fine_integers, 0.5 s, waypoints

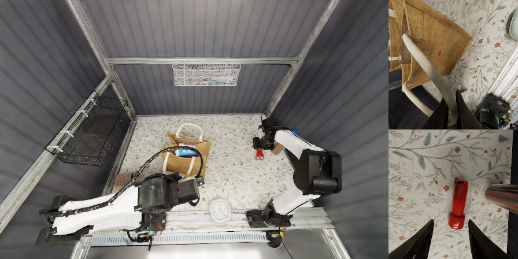R 369 -364 87, 25 -15 -96, -15 -98 11, 57. L 130 130 214, 56 -9 -82, -81 -25 -53, 10. Camera -51 61 796, 63 -1 -78, -2 -100 0
36927,-36370,8742,29754,-2078,3928,5701,13025,12951,21423,-21479,17141,-7479,999

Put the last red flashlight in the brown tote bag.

37626,-38917,7658,29193,-3592,3840,5800,13206,12778,21603,-21428,17090,-7679,0
